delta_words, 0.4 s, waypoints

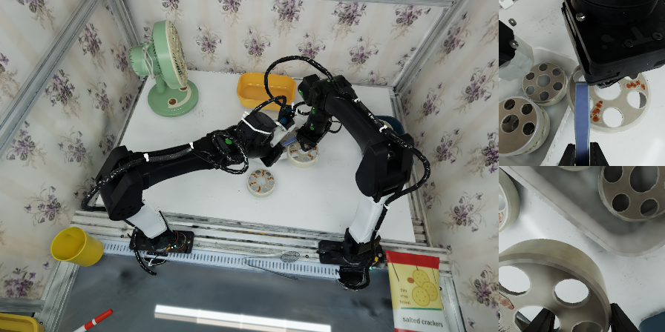R 196 744 499, -3 100 -1, 63 3 77, 41. L 97 699 460, 64 63 44, 55 2 -83, 10. Camera 894, 0 87 49, 100 0 0

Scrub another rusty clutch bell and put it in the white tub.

R right 3 up 3 away 3 tipaway 2 cw 3 close 41 L left 13 down 36 near 13 tipnear 4 cw 2 tipleft 3 close 10
